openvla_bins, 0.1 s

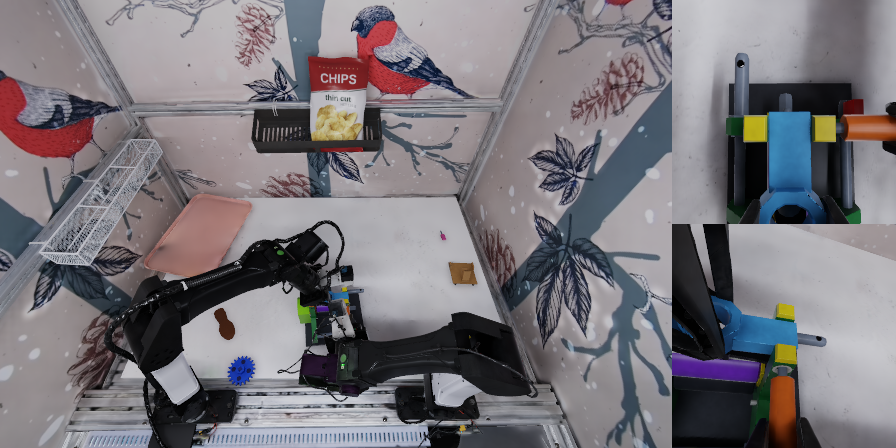R 31 251 768, 4 -38 93, 96 -24 -14, 13. L -23 199 802, 48 54 69, 9 75 -65, 34. Camera 881, -1 -64 -77

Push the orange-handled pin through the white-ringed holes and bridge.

128 127 129 128 128 128 0 128 128 128 128 128 128 0
